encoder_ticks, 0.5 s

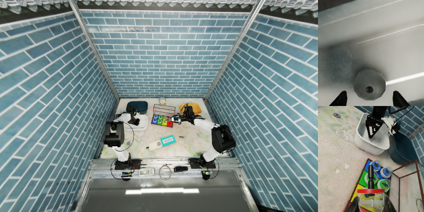R joints 17 96 57 -8 -56 -74, 333 -58 154, 13 91 -41, 86 10 50, 30. L joints 0 104 65 -37 4 15, 367 290 34, 24 -7 -97, -28 -96 0, 57. Camera -107 61 891, 63 -1 -77, -1 -100 1
2237,3136,2701,1951,1412,1200,30,2046,3231,2784,1630,2098,2222,57

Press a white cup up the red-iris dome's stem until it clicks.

2237,3136,2701,1951,1412,1201,19,2043,3254,2765,1677,2097,2217,58
